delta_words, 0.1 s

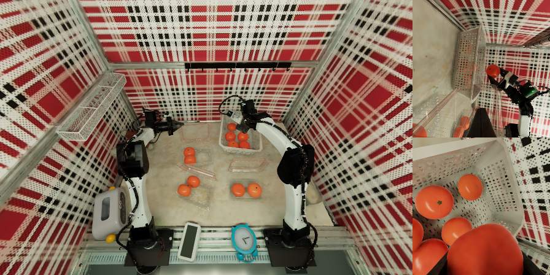R 224 614 615, 6 75 66, 50 -59 63, 65. L -153 620 614, 92 19 35, 16 -98 9, 0. Camera 796, 0 77 64, 100 0 0

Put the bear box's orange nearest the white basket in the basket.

R right 13 down 25 away 26 tipaway 2 ccw 8 tipright 4 close 7
